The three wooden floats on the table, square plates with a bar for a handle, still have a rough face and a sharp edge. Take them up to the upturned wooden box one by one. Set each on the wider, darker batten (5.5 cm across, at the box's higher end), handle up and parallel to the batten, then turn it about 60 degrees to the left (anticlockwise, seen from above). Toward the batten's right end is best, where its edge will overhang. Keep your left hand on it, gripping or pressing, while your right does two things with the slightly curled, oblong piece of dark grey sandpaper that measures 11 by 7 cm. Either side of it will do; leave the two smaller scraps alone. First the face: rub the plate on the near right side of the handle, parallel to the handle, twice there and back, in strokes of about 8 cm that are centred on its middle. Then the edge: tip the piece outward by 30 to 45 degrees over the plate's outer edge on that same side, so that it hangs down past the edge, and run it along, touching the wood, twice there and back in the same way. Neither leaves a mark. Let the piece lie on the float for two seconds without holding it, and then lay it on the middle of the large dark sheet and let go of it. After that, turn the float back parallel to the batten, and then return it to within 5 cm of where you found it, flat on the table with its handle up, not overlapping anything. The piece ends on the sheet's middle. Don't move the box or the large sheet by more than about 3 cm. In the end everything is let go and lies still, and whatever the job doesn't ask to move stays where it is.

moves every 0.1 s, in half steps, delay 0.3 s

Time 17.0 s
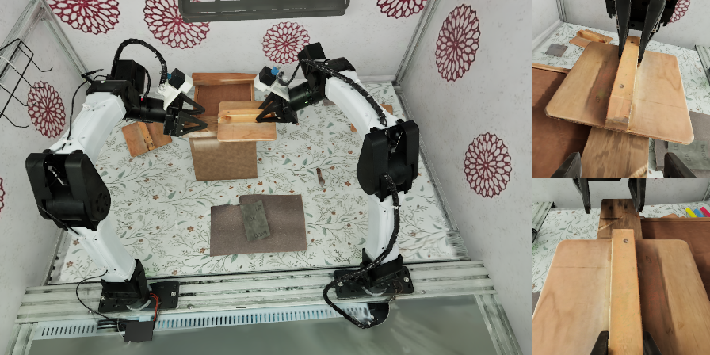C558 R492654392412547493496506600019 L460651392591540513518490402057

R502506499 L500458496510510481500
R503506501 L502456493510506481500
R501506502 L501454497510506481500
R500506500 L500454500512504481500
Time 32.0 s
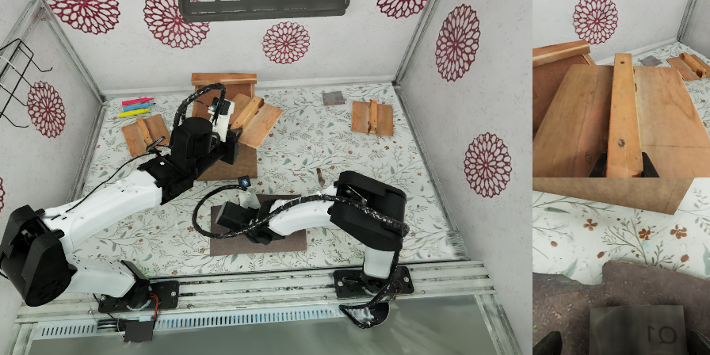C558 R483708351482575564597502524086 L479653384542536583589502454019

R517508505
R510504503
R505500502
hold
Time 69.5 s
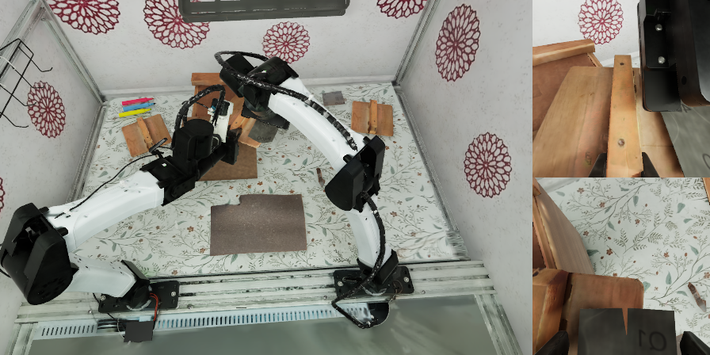C558 R501653395515582555593507464076 L479654385540535584590501457019

L498544484485506512490
L496544484485506512490
L496546484485506512490
L498544484485506512490
L498544484485506512490
L498544484485506512490
L496544484485506512490
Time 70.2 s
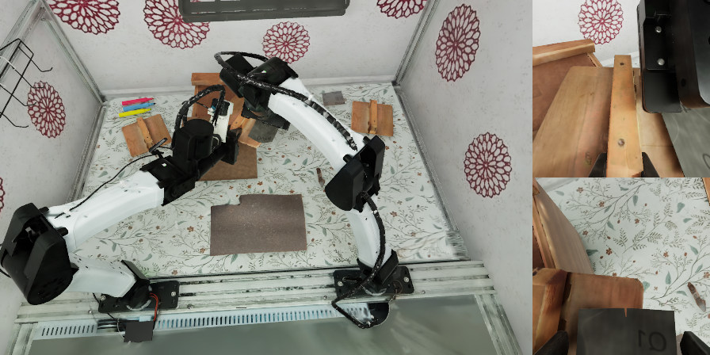C558 R501654395515582555593507464076 L479654385540535584590501457019

L496544484485506512490
L496544484485506512490
L498544484485506512490
L498544484485506512490
L498544484485506512490
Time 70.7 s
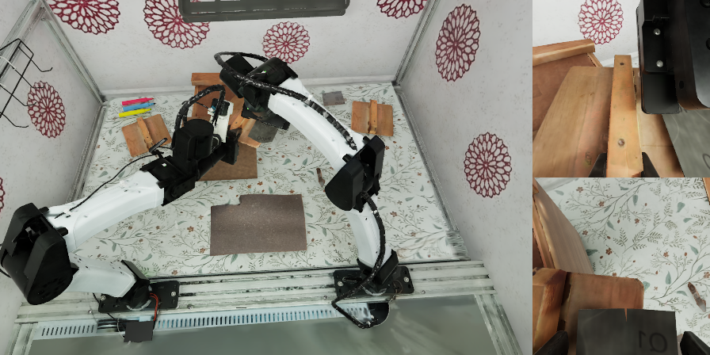C558 R501654395515582555593507464076 L479654385540535584590501457019

L498544484485506512490
L496544484485506512490
L496546484485506512490
L496544484485506512490
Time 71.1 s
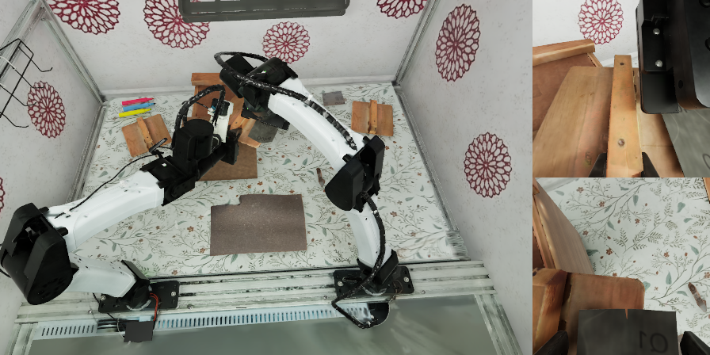C558 R501654395515582555593507464076 L479654385540535584590501457019

L498544484485506512490
L498544484485506512490
L498544484485506512490
L498544484485506512490
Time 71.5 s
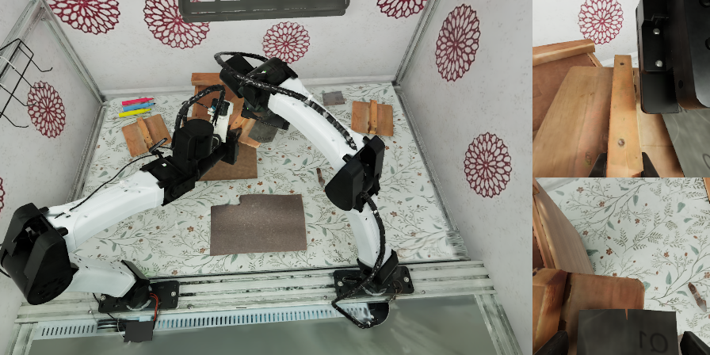C558 R501654395515582555593507464076 L479654385540535584590501457019

L496544484485506512490
L496544484485506512490
L496544484485506512490
L498544484485506512490
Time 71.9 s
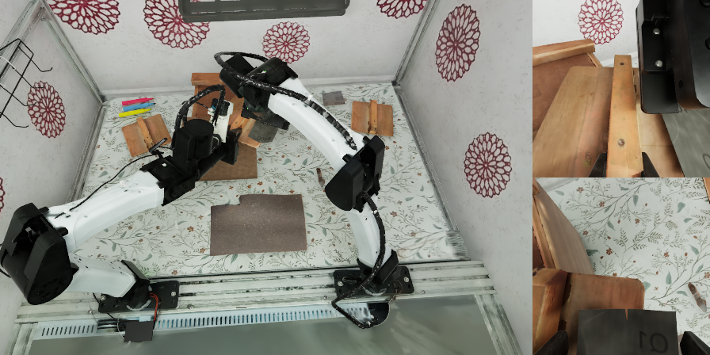C558 R501654395515582555593507464076 L479654385540535584590501457019

L498544484485506512490
L498544484485506512490
L498544484485506512490
L498544484485506512490
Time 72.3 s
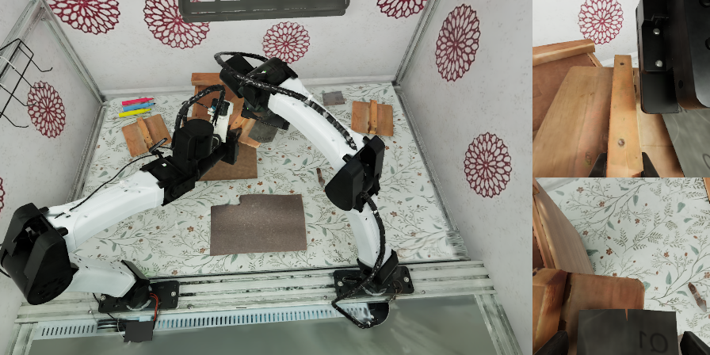C558 R501654395515582555593507464076 L479654385540535584590501457019

R502504499 L496546484485506512490
R500512500 L496544484485506512490
R499508498501500502480 L496544484485506512490
R498496501503500503480 L498544484485506512490
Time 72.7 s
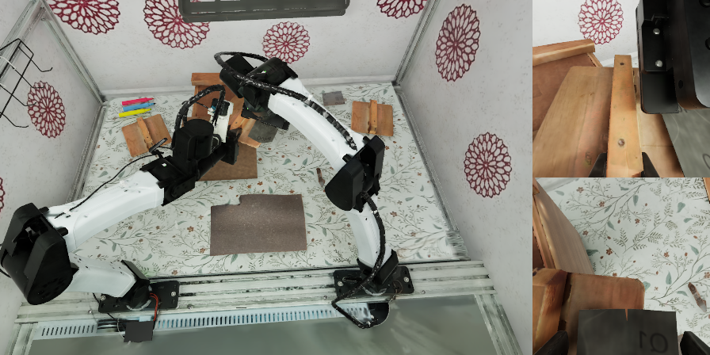C558 R501654395515582555593507464076 L479654385540535584590501457019

R499496498501500502489 L498544484485506512490
R500496500501500502494 L498544484485506512490
R500496500501500502494 L496544484485506512490
R499496498501500502494 L496544484485506512490
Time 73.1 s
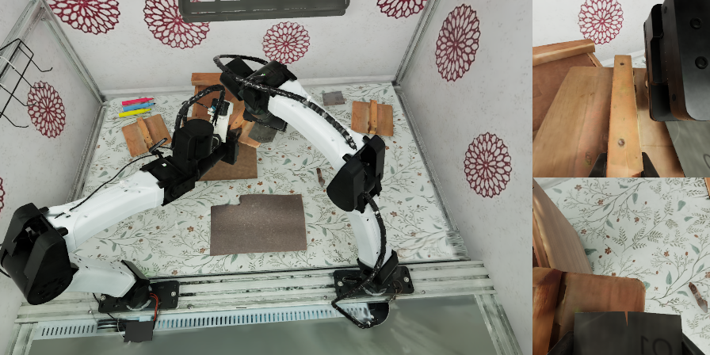C558 R501656395515582555593506464063 L479654385540535584590501457019

R507470491503490501504 L498544484485506512490
R516446486504482499500 L498544484485506512490
R531442469506474498500 L498544484485506512490
R545450454506470498500 L496544484485506512490
R553480442504468499500 L496544484485506512490
R545498447504468500500 L496544484485506512490
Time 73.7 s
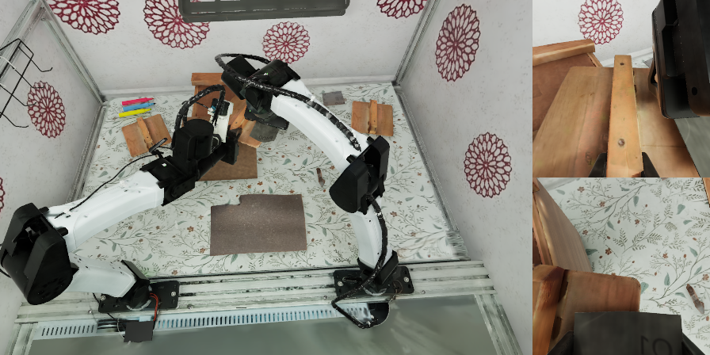C558 R503651393513581557595507470063 L479654385540535584590501457019

R531518452503468503500 L498544484485506512490
R518528457503468503500 L498546484485506512490
R512538457503468503500 L498544484485506512490
R507540457506468504500 L498544484485506512490
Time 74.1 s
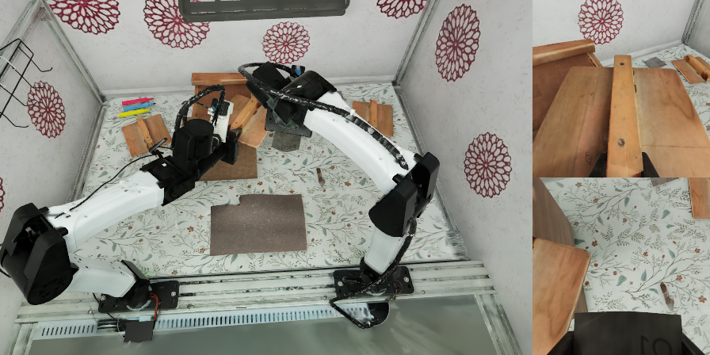C558 R515650381508580560598504482063 L479654385540535584590501457019

R499544456506470504500 L496544484485506512490
R491546459507472506500 L496544484485506512490
R476550458507472506500 L496544484485506512490
R470556458504474505500 L498544484485506512490
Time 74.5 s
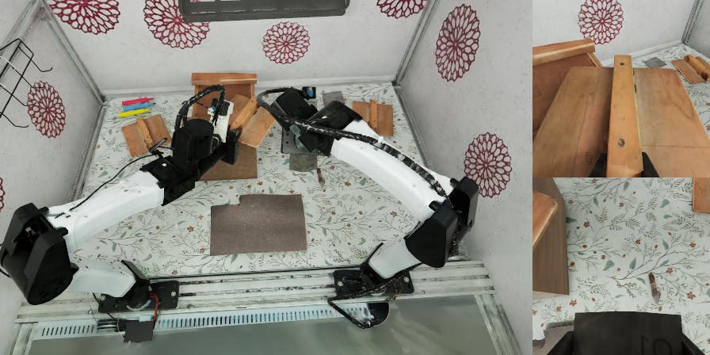C558 R522657372502579561600502494063 L479654385540535584590501457019

R459556460504476505500 L498544484485506512490
R455556463504478505500 L498544484485506512490
R446558469504480505500 L498544484485506512490
R443556474506484504500 L498544484485506512490
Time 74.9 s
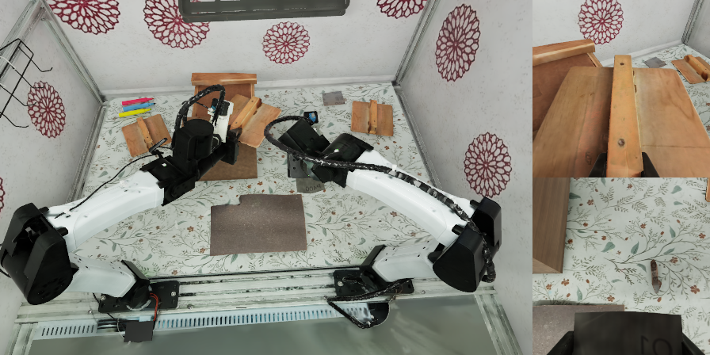C558 R522667363495579562600501506063 L479654385540535584590501457019

R435552481507488506500 L496544484485506512490
R433552486507490506500 L496544484485506512490
R429554492505492507500 L496544484485506512490
R425558494504494505500 L498544484485506512490
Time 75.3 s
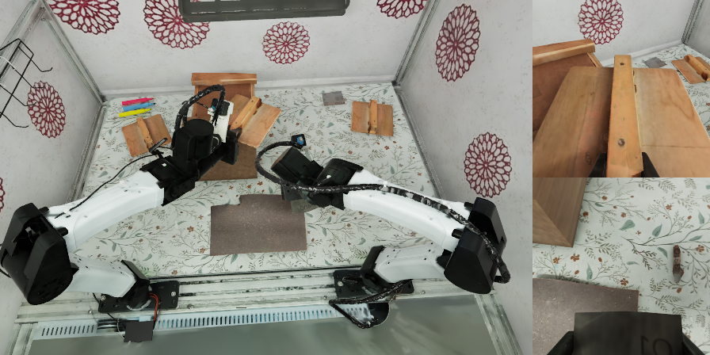C558 R515677355489578561598500518063 L479654385540535584590501457019

R422556497504496505500 L498544484485506512490
R421554499504496505500 L498544484485506512490
R424556502504498505500 L498544484485506512490
R427556504504498505500 L496544484485506512490
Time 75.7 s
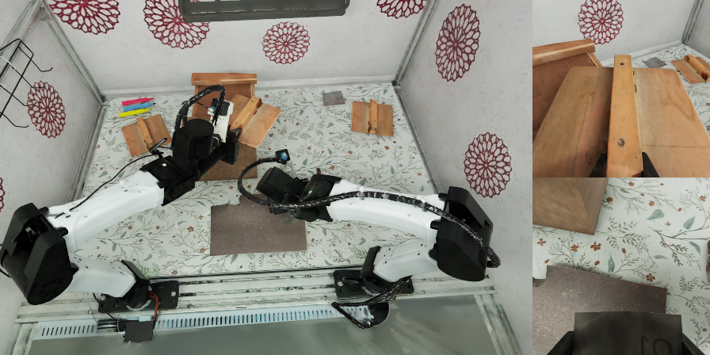C558 R505686353485578561597500524063 L479654385540535584590501457019

R444538506504500505500 L496544484485506512490
R449536506505500507500 L496544484485506512490
R452532507505500507500 L498544484485506512490
R452538507502500506500 L498544484485506512490
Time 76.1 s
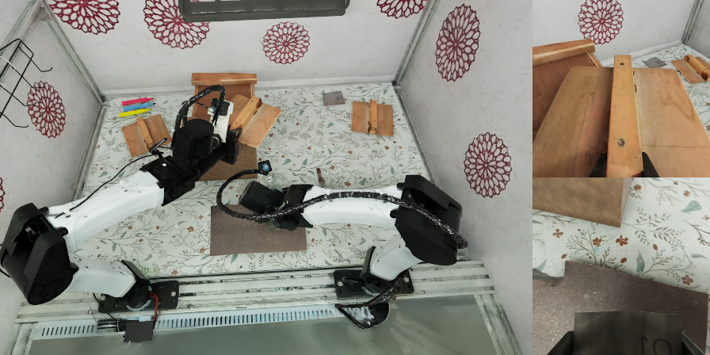C558 R496696352484578561596499527063 L479654385540535584590501457019

R463530505 L498544484485506512490
R470524505 L498544484485506512490
R472520504502500506500 L498544484485506512490
R474526503 L496544484485506512490
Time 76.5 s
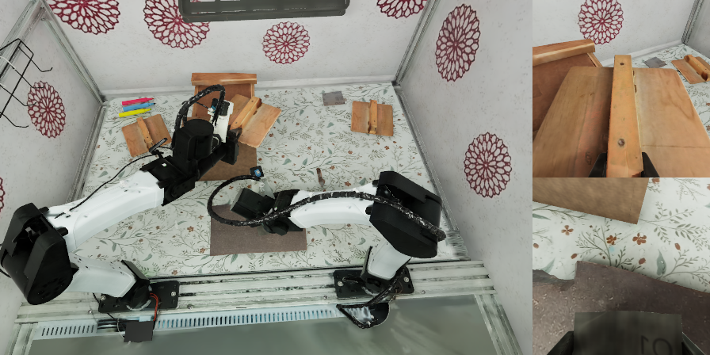C558 R492701352484577561596499527063 L479654385540535584590501457019

R477530502 L496544484485506512490
R482530502 L496544484485506512490
R485530501 L498544484485506512490
R487530500 L498544484485506512490
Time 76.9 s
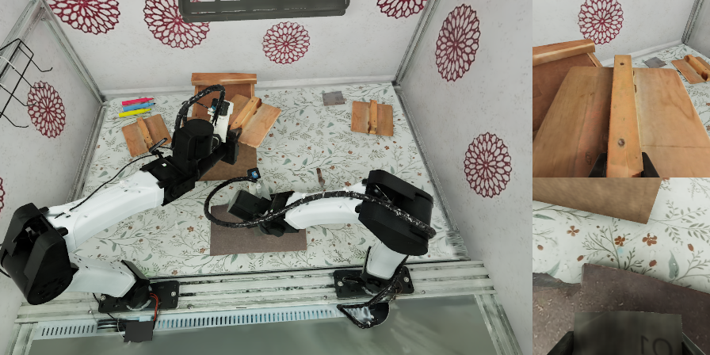C558 R489703353482576562596501527063 L479654385540535584590501457019

R489530500 L498544484485506512490
R493528498 L498544484485506512490
R495524498 L496544484485506512490
R497520497 L496544484485506512490
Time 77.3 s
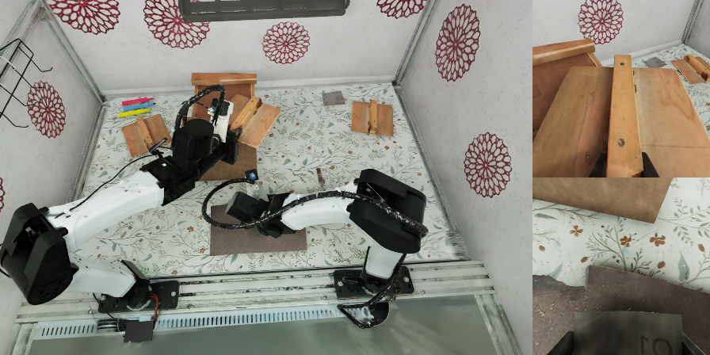C558 R488705353481576562596502527063 L479654385540535584590501457019

R497518497 L496544484485506512490
R497518497 L498544484485506512490
R497518499 L498546484485506512490
R499516498 L498544484485506512490
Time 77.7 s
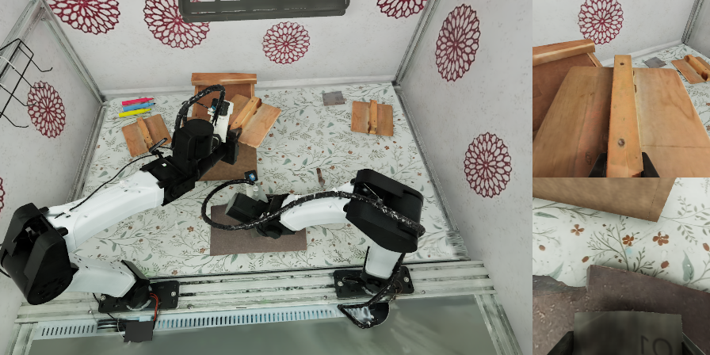C558 R487705353480576562596503527063 L479654385540535584590501457019

R497508499 L496546484485506512490
L496544484485506512490
L498544484485506512490
L498546484485506512490
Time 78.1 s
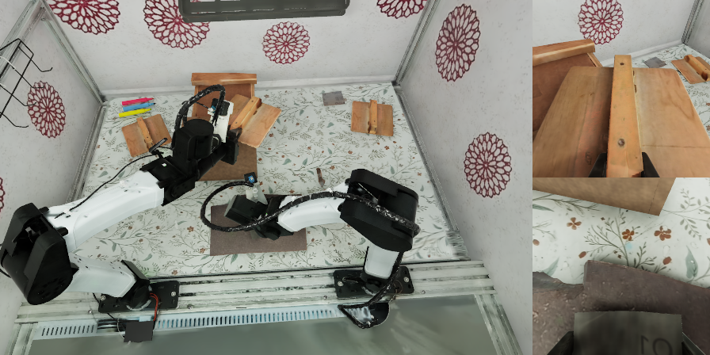C558 R487708353482576562596501527063 L479654385540535584590501457019

L498544484485506512490
R501502502 L496544484485506512490
R499506503 L496544484485506512490
R500506500500500500524 L498544484485506512490
R500506500500500500524 L498544484485506512490
R503502501500500500515 L498544484485506512490
L496544484485506512490
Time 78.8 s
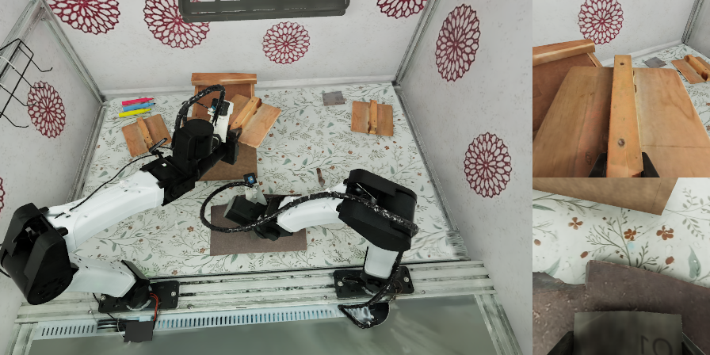C558 R487708353482576562596501527071 L479654385540535584590501457019

R504502499 L496544484485506512490
R504504499 L498544484485506512490
R513474500500492500500 L498544484485506512490
R521444499503486503500 L498544484485506512490
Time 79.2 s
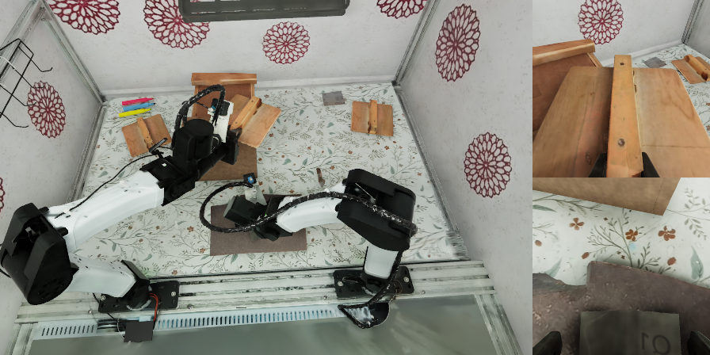C558 R487708353481576562596502527086 L479654385540535584590501457019

R519440499501484504500 L496544484485506512490
R517438500502482506500 L497520491492508507490
R521458499499482503500 L495496498498510501490
R532472495497480499500 L496472501507514495490
R530468495496478500500 L496448506514514491490
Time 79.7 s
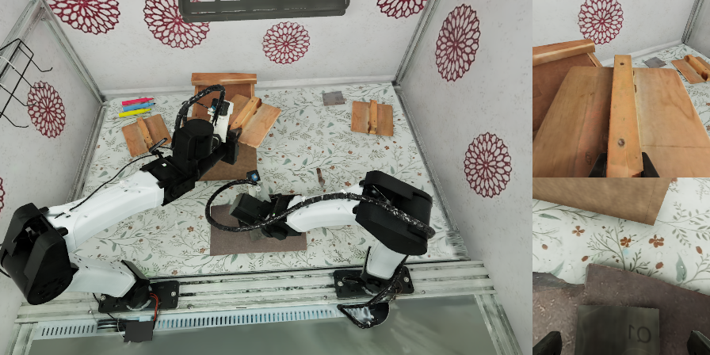C558 R489701353476573564595504531086 L479654385540535584590501457019

R538452499499472503496 L490450508514526491490
R546442502500468504500 L486450509514538493490
R555438505500462506492 L485450510514548493490
R551436507500458506494 L489452504517552494490
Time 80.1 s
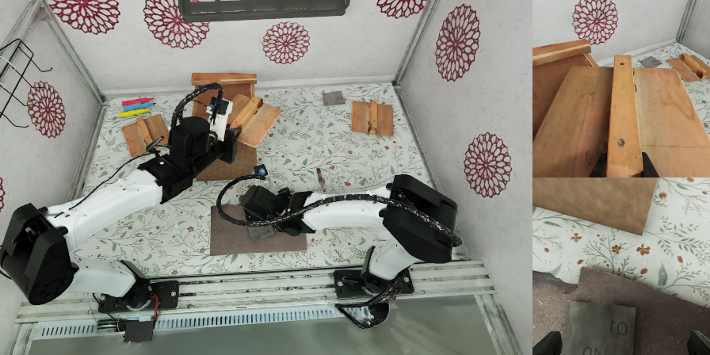C558 R495696354472573563593504537085 L478654386546536581587500451019

R546440509500452504492 L496452501517558494490
R539444507501448502494 L503454503517560494490
R531444508501444502492 L507454506515562494490
R522436509502440506494 L507456506516562496490
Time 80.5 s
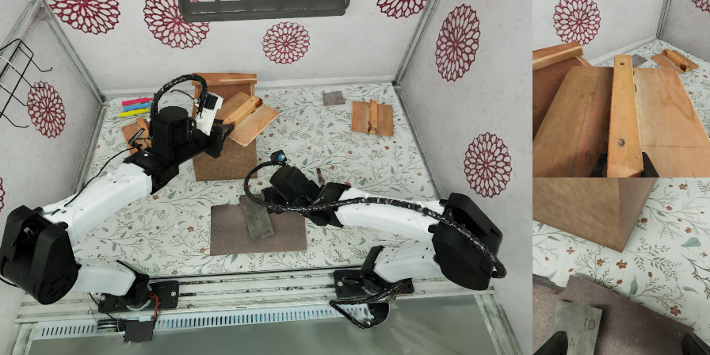C558 R506685359461569562588508546075 L474654388561535571576499435019

R510420515504438511492 L505458507516562496490
R501404519508436516494 L502458506516562496490
R491402521509434518492 L502460506516560496490
R486408520508434516494 L500462506516560496490
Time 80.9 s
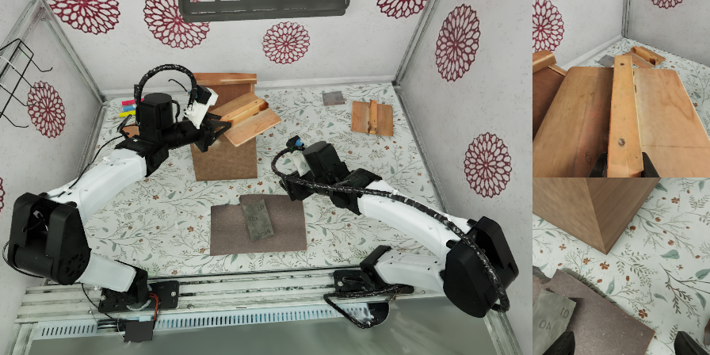C558 R516679365453570554580508560065 L474654391579534551555497416020

R480414522506432517495 L501462504516560496490
R478412521509432518500 L501464502515560494490
R470412524509432520500 L498474494511552496490
R467412521508434521500 L495486487508542497490
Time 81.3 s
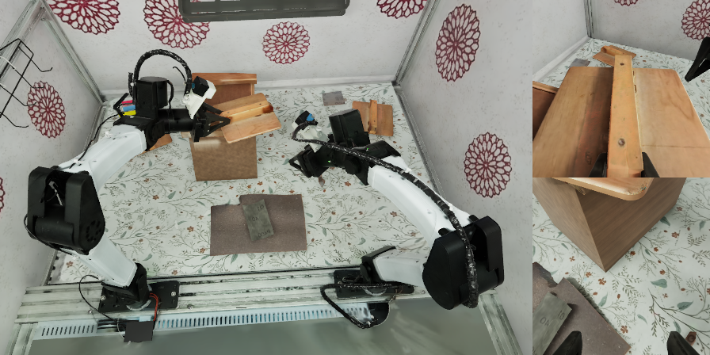C558 R518667374439565544565510575057 L474654395590534528531496405019

R458414520508434521500 L497488475500530496490
R456418519506436523500 L501490468494522496490
R451430512505440524500 L500492472494514496490
R452440503502446523500 L501490478496510495490
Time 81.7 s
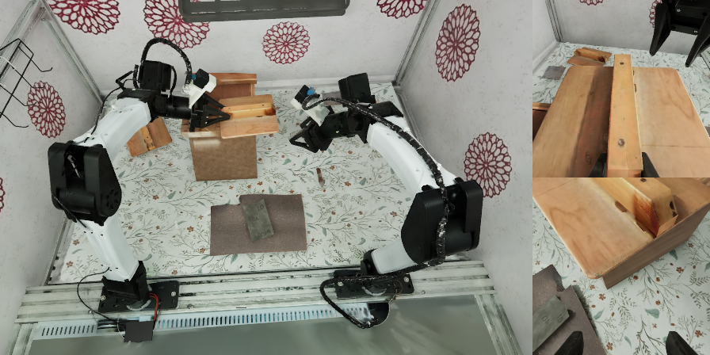C558 R516657385426561529543509590056 L475654397594534509511497401019

R457448493499452522500 L501490485499506496490
R470456481498464518500 L500490487499504496490
R472462476496470518500 L500490489
R471466474495472517500 L500490489
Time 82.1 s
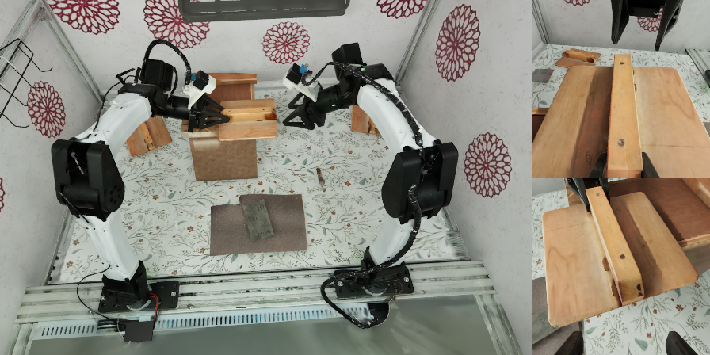C558 R510650393419557514521506598056 L475654395594533505507496400019

R467466480496474518500 L500490489
R467468480496476518500 L501490491
R473470478494478517500 L499490492
R473466480495480517500 L500490494
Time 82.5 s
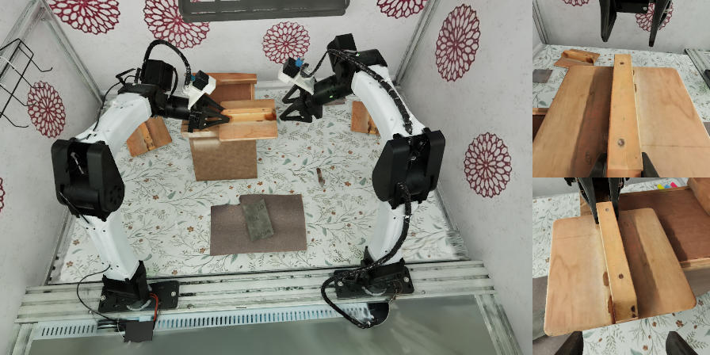C558 R507648394417555506511505599056 L475654395594533505506496400019

R474466482495480517500 L500490496
R473468480494480517500 L501492497
R478472476494484517500 L499492498
R484474474493486515500 L499492498
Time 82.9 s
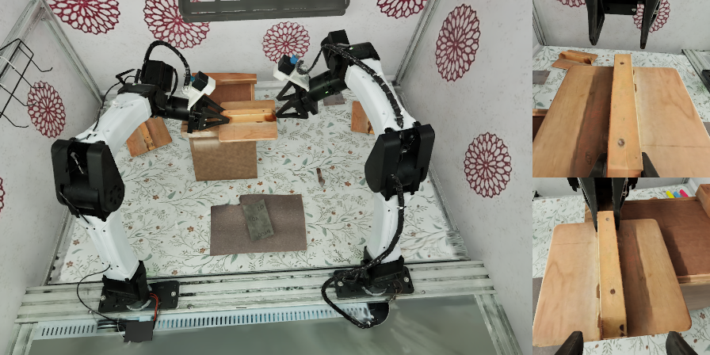C558 R505648396416554501504505600056 L475654394595532504505496400019

R489472470493490515500 L499492498
R488472474493490515500 L500492500
R489472476493492515500 L500492500
R489472476493492515500 L500492500
